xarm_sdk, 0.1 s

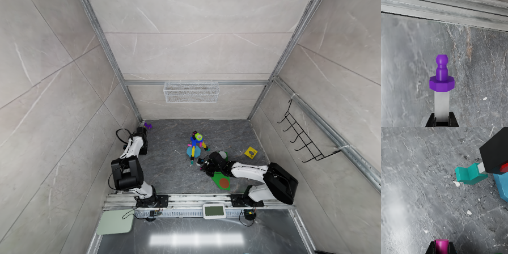R 191 -25 64, 19 65 -74, 96 -27 1, 13. L 306 422 120, 12 31 -94, 98 9 16, 11. Camera -122 65 910, 65 -1 -76, -1 -100 0
right.set_servo_cartesian([191.2, -24.8, 64.2, 179.1, -42.7, 75.0])
right.set_gripper_position(118)
left.set_servo_cartesian([305.7, 422.5, 119.6, 170.5, -17.3, 98.3])
left.set_gripper_position(102)

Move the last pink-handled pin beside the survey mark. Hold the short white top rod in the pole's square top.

right.set_servo_cartesian([164.9, 8.0, 62.5, 180.1, -44.0, 83.7])
right.set_gripper_position(0)
left.set_gripper_position(0)
